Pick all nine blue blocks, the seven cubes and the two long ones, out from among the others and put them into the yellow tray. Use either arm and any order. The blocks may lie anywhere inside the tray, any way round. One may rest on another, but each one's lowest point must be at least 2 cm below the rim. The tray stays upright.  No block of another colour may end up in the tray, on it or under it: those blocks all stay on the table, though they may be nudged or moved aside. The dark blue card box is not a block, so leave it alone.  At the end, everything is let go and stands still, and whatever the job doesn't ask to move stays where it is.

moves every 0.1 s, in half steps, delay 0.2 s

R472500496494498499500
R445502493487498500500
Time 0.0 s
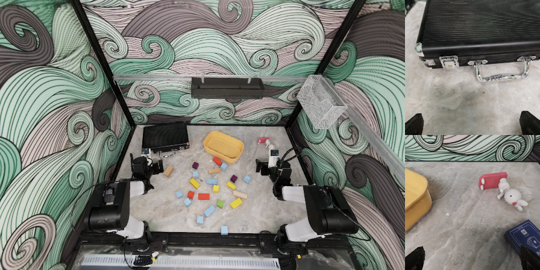C548 R586696375499541591600500501093 L427702377498553585600495506094

R390500487476496501500
R360488486470498500500
R345486483464502499485
R353500472458508497485
R362516465452512493480
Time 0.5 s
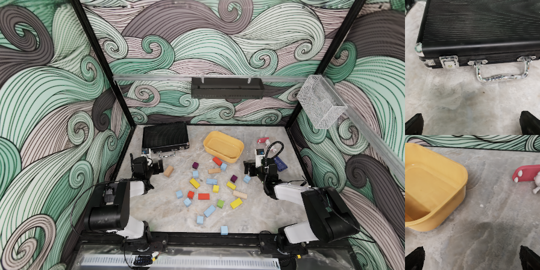C548 R564696374489551585599501512090 L427702377498553585600495506094

R366530460447514489487
R366534457445512486481
R366528457448510486487
R365524456449510485493
R367526454450508482500
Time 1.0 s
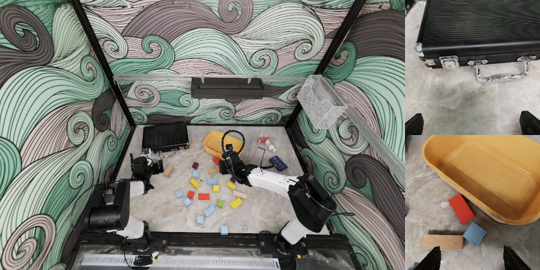C548 R526695370486572568598503517058 L427702377498553585600495506094

R381530454453506483500
R397534452455506483500
R439538455463506483500
R469538461469506485500
R501530467479504488500
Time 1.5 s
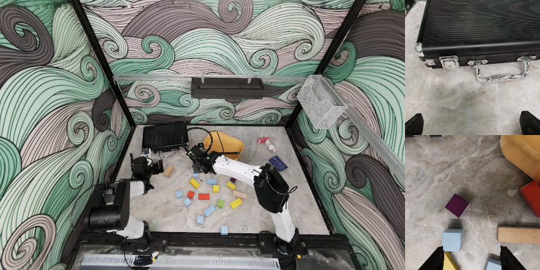C548 R494698366488587548598503518054 L427702377498553585600495506094

R511518477486504491500
R509506486492502493500
R503502490496502495500
R501502494
R501502494
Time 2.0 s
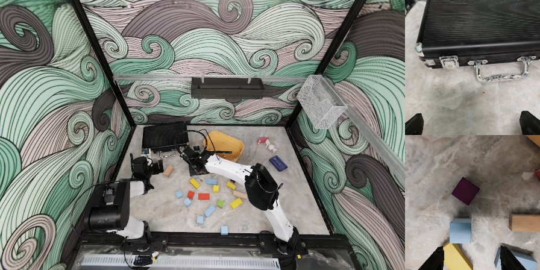C548 R492702363493592540599501516054 L427702377498553585600495506094

R501502494
R499502496
hold
hold
hold
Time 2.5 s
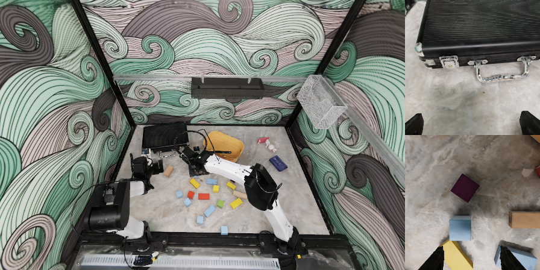C548 R492702362494592539599500515054 L427702377498553585600495506094

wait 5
R484518509
R470534517
R467538517
R480542507
R490534503
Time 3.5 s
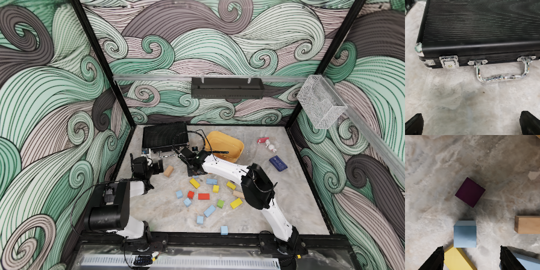C548 R489705363495592539599499515054 L427702377498553585600495506094

R494528505
R497534502
R502538499
R502536499
R502532499
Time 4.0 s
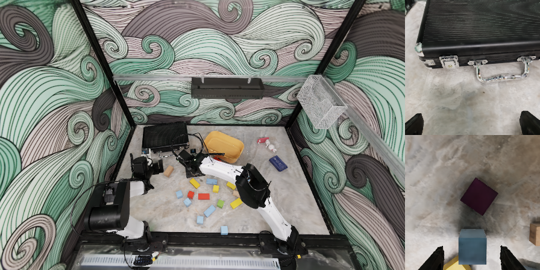C548 R487711364495592539599499515054 L427702377498553585600495506094

R500530500
R502530499
R502528499
R503522498
R503516498
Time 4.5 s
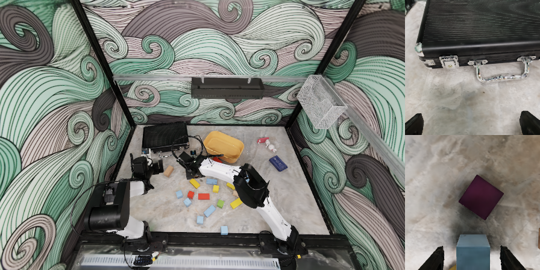C548 R487715364494592539599500515054 L427702377498553585600495506094

R503514498
R505514496
R505514496
R503510498
R499504498
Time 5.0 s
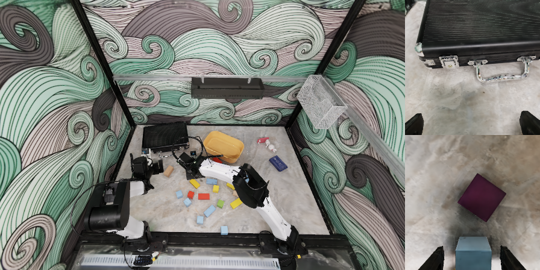C548 R487716364494592539599500515054 L427702377498553585600495506094

R500502500
hold
hold
hold
hold
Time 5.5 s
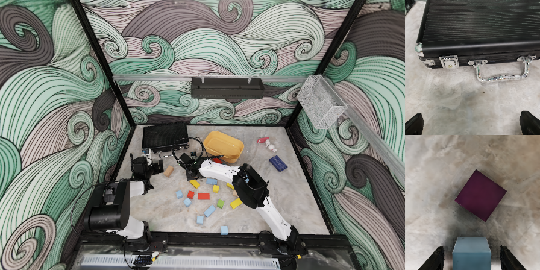C548 R487717364495592539599499515054 L427702377498553585600495506094

hold
R500500500500498500460
R500498500500498500460
R500470500500498500465
R501442502500498500472
R515388521501488502472
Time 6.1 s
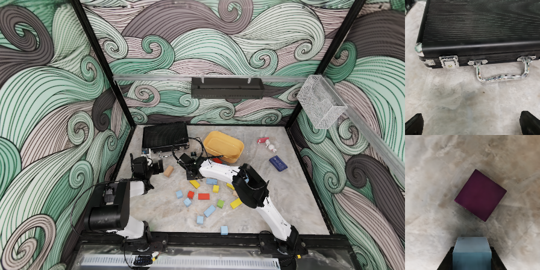C548 R487717364495592539599499515029 L427702377498553585600495506094

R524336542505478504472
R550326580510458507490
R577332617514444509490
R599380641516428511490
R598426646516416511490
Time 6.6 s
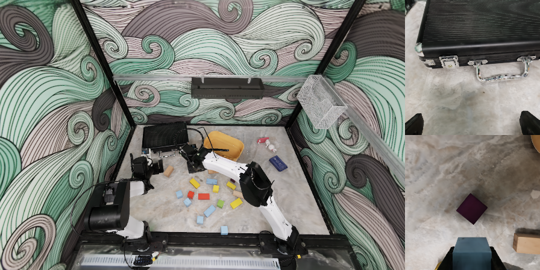C548 R491702371491591540597498526029 L427702377498553585600495506094

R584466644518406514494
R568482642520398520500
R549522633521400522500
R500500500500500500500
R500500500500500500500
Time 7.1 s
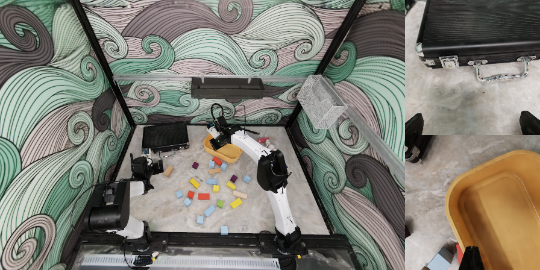C548 R517694403471588538579499561000 L427702377498553585600495506094

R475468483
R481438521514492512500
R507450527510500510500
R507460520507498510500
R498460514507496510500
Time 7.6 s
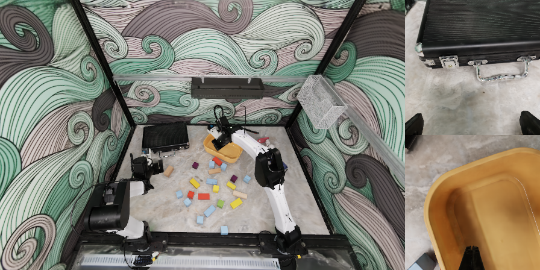C548 R518700404472589535577499564000 L427702377498553585600495506094

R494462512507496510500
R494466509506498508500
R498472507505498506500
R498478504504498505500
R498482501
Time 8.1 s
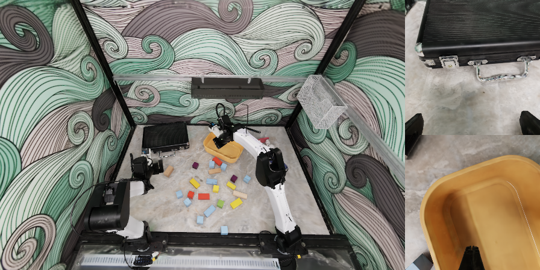C548 R519698406470588536576499565000 L427702377498553585600495506094

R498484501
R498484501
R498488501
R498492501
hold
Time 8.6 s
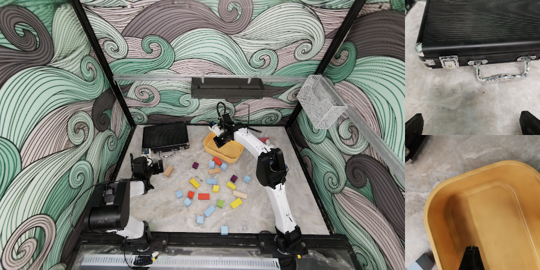C548 R519696406468587537576500565000 L427702377498553585600495506094

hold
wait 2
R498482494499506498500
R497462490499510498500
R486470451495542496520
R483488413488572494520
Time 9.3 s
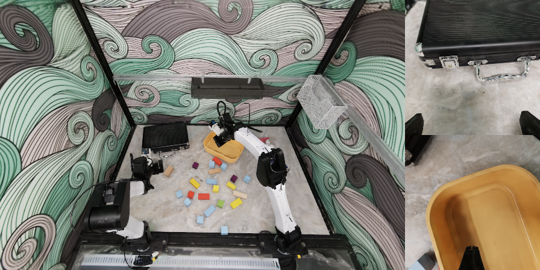C548 R518694407468587538576500565000 L427702377498553585600495506094

R470522378481596491540
R464548375480610493528
R486582394480606493515
R513604413481600491500
R530596446487574490500
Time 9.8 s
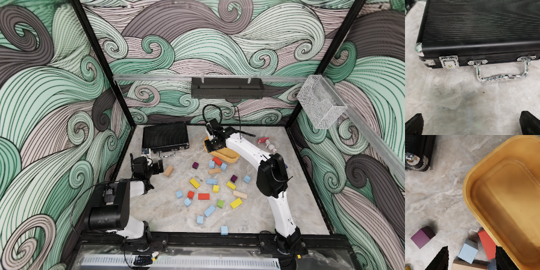C548 R508690389483589542595503531046 L427702377498553585600495506094

R535582474494552489500
R530564490497532490500
R525556494496520488500
R520544497497512490500
R518544497496508488500
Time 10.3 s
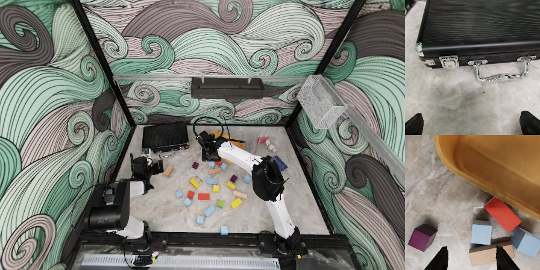C548 R509699381497592540600504497046 L427702377498553585600495506094

R516544495498506487500
R518544494496506485500
R518544494496506488500
R514536495496504491500
R508520494496502495500
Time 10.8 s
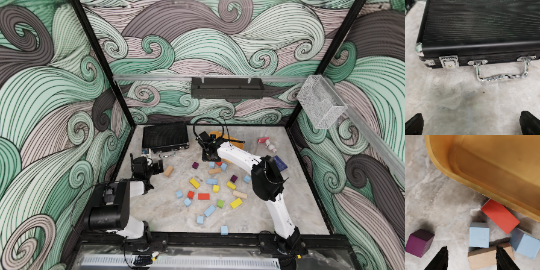C548 R510701381500591540600503493046 L427702377498553585600495506094

hold
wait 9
R500516500500502500500
R502532499500506500500
R502536499500506500500
R498540501
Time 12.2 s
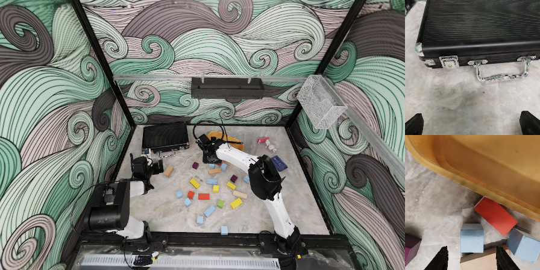C548 R512705380504592539600499491046 L427702377498553585600495506094

R496538505
R495540504
R497538502
R497534502
R495532504
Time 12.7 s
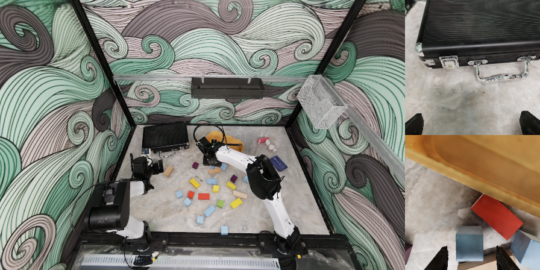C548 R512711380505592538599499489046 L427702377498553585600495506094

R495532504
R497530502
R497524502
R497518502
R497516502
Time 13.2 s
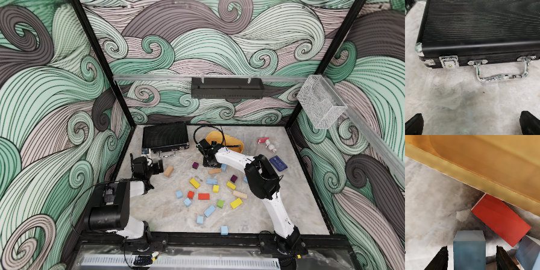C548 R512714380504592538599500489046 L427702377498553585600495506094

R498514501
R498514501
R500514500
R500510500
R500504500
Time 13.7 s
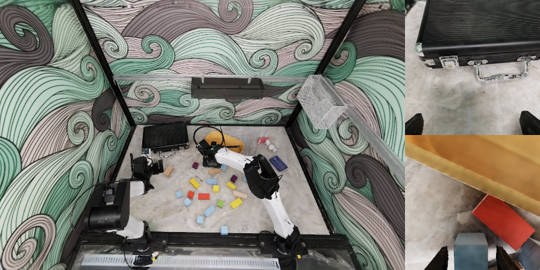C548 R512715380505592539599500489046 L427702377498553585600495506094

hold
hold
hold
R500498500500500500460
R500496500500500500460
R500470500500500500472
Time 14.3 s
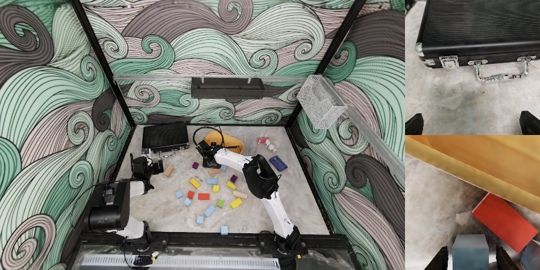C548 R512716380505592539599499489038 L427702377498553585600495506094

R500444500500500500472
R498386501500500500472
R497334502
R509324528507474502490
R527338547510446500490
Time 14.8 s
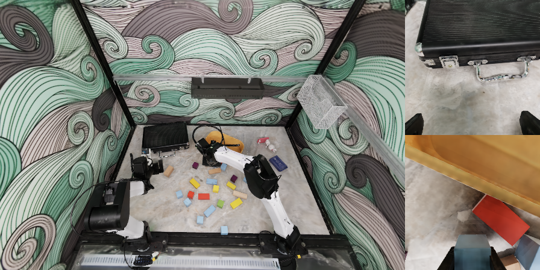C548 R511710381506592538599498489029 L427702377498553585600495506094

R544402569512414499490
R550448598514394502490
R541488612519380509490
R520508615522368513490
R498542608523366518490
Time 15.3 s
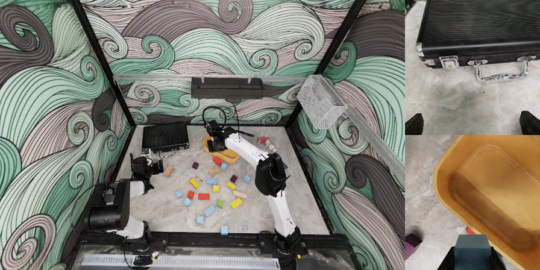C548 R518692394491590542597499523029 L427702377498553585600495506094

R489576603521366522490
R480580564517396520490
R476564528514426519490
R473532497512454516490
R466510501512468516490
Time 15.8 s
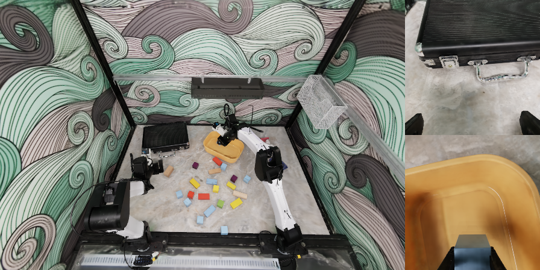C548 R526709415461587531565501576029 L427702377498553585600495506094

R471504501511480514490
R475502503508486514490
R480500500504488512490
R481490501504490512490
R481488501503490510490
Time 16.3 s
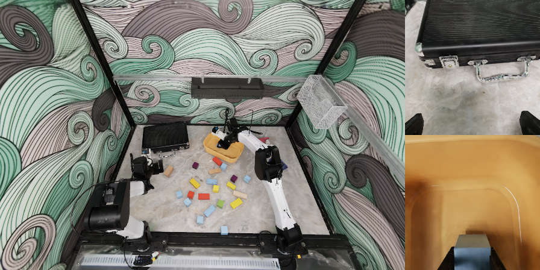C548 R524715415455585529555500584029 L427702377498553585600495506094

R483488500503490510490
R482490499503492510490
R483488500503492510490
R484488499502492509490
R489492498500494507490
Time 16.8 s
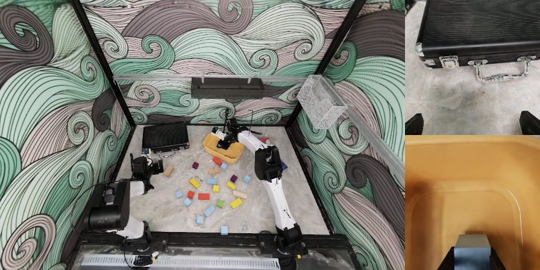C548 R524715415454584529553500585029 L427702377498553585600495506094

R494494499
R497496502
R501496504
R501496504
R502498503
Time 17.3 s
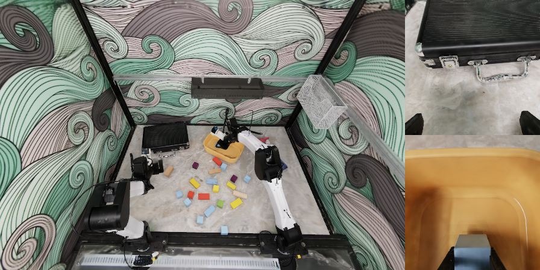C548 R522714415450582527550502586029 L427702377498553585600495506094

hold
R503502500
R503502500
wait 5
R503500500500502500514
R503500500499502498510
R502472499502500499509
R502446499
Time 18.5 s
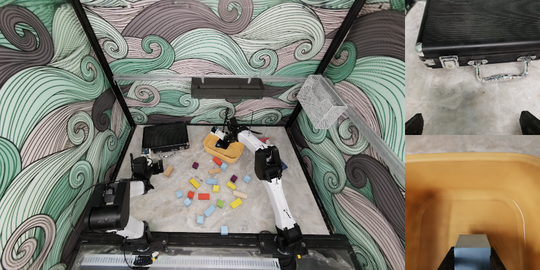C548 R522713415449582528550502586034 L427702377498553585600495506094

R504390495500506497500
R504342489499512498500
R513350453495546494500
R517380413487580490500
R522434382482604489500
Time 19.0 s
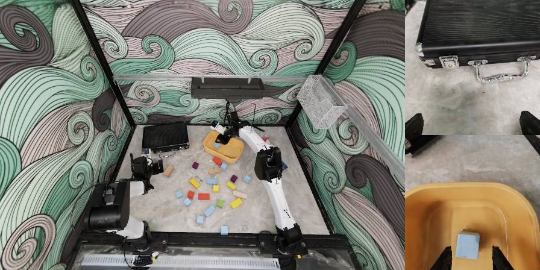C548 R522699417450581532554500584039 L427702377498553585600495506094

R515450402493618490500
R525478419497628492508
R538496427498636494508
R544510422496640495506
R549512414498640497500
